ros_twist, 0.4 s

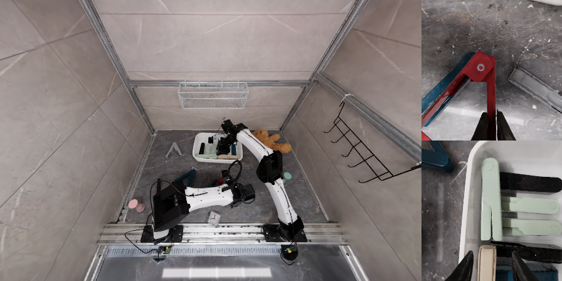R 440 12 110, 1 49 -87, 100 -4 -1, 43. L 193 -17 79, 49 9 -87, 18 -98 0, 8. Camera -47 65 801, 64 0 -76, -1 -100 0

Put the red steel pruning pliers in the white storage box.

right_twist: {linear: {x: 0.007, y: -0.004, z: 0.001}, angular: {x: 0.00, y: 0.00, z: 0.00}}
right_gripper: {position: 0.043}
left_twist: {linear: {x: -0.002, y: -0.002, z: -0.005}, angular: {x: 0.00, y: 0.00, z: 0.00}}
left_gripper: {position: 0.000}
